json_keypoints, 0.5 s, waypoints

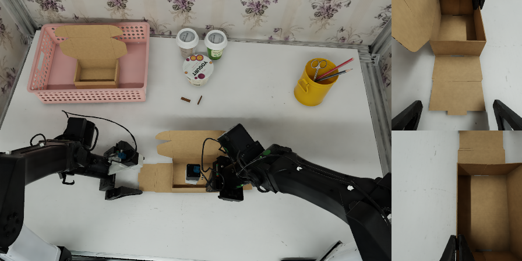R 206 -42 44, -1 52 -85, 100 0 -1, 1. L 246 148 28, 0 -79 -61, -100 0 0, 87. Camera -24 -2 842, 44 0 -90, -1 -100 0
{"right": {"points": [207.8, -104.9, 145.7, 195.5, -42.1, 43.7, 216.9, -42.0, 43.4]}, "left": {"points": [245.9, 242.5, 101.1, 193.1, 147.3, 27.6, 299.8, 147.8, 27.7]}}

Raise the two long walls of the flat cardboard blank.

{"right": {"points": [207.8, -104.8, 145.8, 196.2, -42.0, 43.8, 216.2, -41.9, 43.5]}, "left": {"points": [247.9, 240.5, 84.8, 192.9, 145.7, 12.4, 299.7, 145.5, 10.4]}}
